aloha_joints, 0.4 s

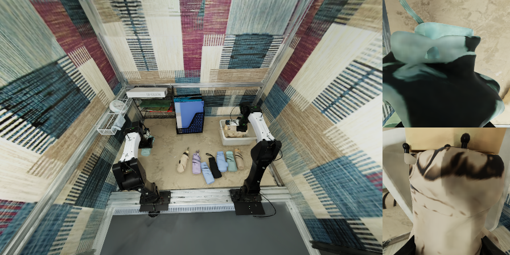R joints -1 114 119 -82 3 -80, 424 -318 201, 22 -6 -97, 95 -19 23, 57. L joints 15 89 78 -68 3 15, 309 379 155, 19 0 -98, 1 -100 0, 46. Camera -112 59 889, 63 -1 -78, -2 -100 -1
[0.260, 1.550, 1.369, -1.185, 0.057, 0.259, 0.52, -0.011, 1.986, 2.077, -1.423, 0.055, -1.389, 0.64]

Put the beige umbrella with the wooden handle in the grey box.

[0.260, 1.550, 1.369, -1.185, 0.057, 0.259, 0.37, -0.100, 2.156, 2.226, -1.430, 0.015, -1.677, 0.45]
